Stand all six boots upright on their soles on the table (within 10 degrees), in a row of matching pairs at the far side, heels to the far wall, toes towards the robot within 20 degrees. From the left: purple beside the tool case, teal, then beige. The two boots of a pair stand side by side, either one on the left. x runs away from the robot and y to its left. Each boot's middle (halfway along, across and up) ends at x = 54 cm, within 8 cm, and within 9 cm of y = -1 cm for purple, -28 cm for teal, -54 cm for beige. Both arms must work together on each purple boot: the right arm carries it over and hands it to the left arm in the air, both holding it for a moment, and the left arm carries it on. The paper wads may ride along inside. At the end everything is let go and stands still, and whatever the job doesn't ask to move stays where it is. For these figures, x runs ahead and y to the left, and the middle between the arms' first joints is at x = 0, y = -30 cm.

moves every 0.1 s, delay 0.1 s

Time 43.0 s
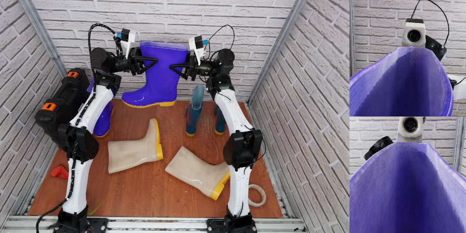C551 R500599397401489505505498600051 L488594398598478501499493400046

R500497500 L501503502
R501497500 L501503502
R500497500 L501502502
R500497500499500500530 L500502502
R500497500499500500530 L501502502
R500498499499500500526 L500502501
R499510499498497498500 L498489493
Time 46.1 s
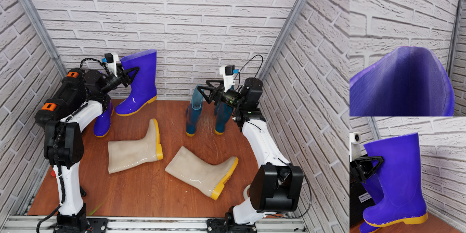C551 R534621390422504563562522575072 L460624426575474561561490421046

R536538499488529489500 L472525520513474502490
R528530501491522491500 L480518512512482503490
R529529500491521491500 L482524511511483503490
R529531497490522490500 L482533512509482503490
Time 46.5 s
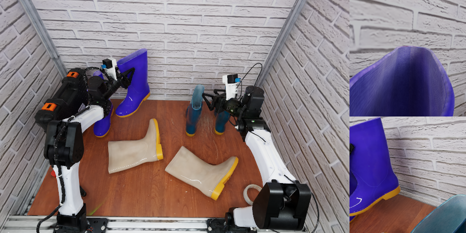C551 R541629388439516578579522557072 L452629432557472577579494439046

R532536493488524489500 L480543510507479503490
R534536490488525488500 L478550507504477503490
R536535489488526487500 L477550498502477504490
R535537488487526486500 L479545490501479505490
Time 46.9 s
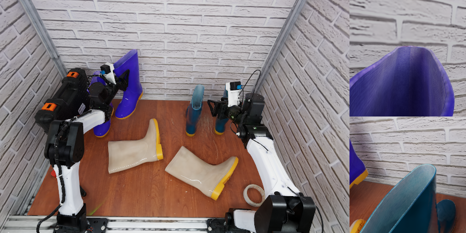C551 R550638384459529586591520537072 L443637435536471589592494461046

R535538488486525486500 L481536481501481505490
R537538488486525487500 L482523473503483506490
R529528492490518490500 L489499475508490505490
R526525494492516490500 L493486475511493505490
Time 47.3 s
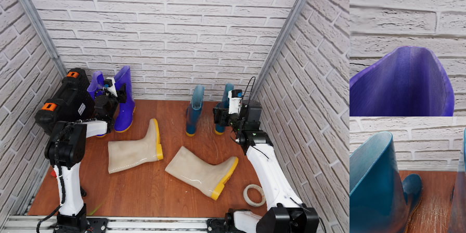C551 R558647380481544588598513514072 L434657432515485598599495485046

R523520496493514491500 L496480477513495504490
R521518496494513492500 L498486476511497505490
R517513497495510493500 L503492480509500505490
R515512502496509494500 L506498486508502505490
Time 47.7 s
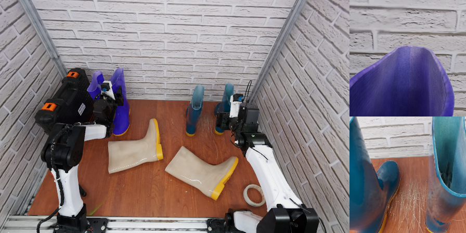C551 R563653378495550586600507502072 L429657427503484599600497496046

R513510505497507495500 L508499489508504504490
R512510508497506496500 L510498491509505504490
R510511510497505496500 L511500491508506504490
R511512511497505496500 L512504492507506504490
